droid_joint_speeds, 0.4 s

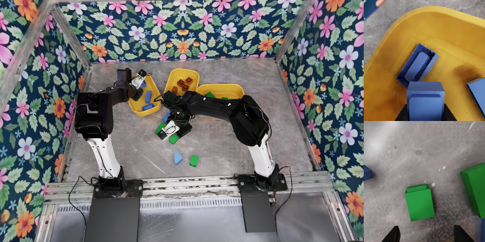R joints 53 121 92 -52 -12 -75, 240 58 53, -9 24 -97, 79 60 8, 56. L joints -3 114 69 -2 4 34, 503 260 55, 66 -10 -75, -51 -79 -34, 31. Camera -156 36 896, 48 -1 -88, -4 -100 -1

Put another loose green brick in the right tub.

[0.02, 0.12, 0.16, -0.09, -0.02, -0.23, 0.40, 0.01, 0.06, 0.01, 0.01, 0.02, 0.01, 1.00]
